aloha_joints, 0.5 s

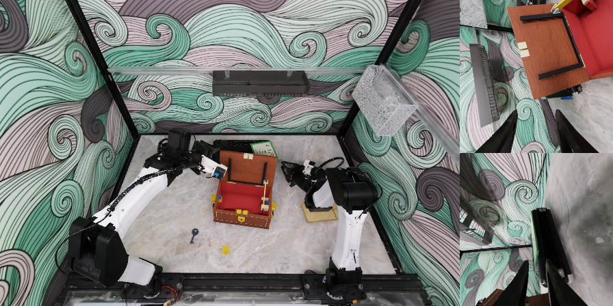R joints 2 125 42 73 -30 86, 474 -201 73, 84 53 -14, -12 -7 -99, 27. L joints -20 82 69 -23 20 102, 379 104 258, 60 -59 -54, -41 36 -84, 56. Camera -139 40 871, 65 1 -76, 0 -100 0
[-0.350, 1.437, 1.209, -0.399, 0.357, 1.784, 0.60, 0.043, 2.188, 0.733, 1.280, -0.520, 1.500, 0.29]

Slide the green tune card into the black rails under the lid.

[-0.362, 1.439, 1.192, -0.377, 0.341, 1.774, 0.61, 0.056, 2.208, 0.754, 1.274, -0.512, 1.496, 0.30]
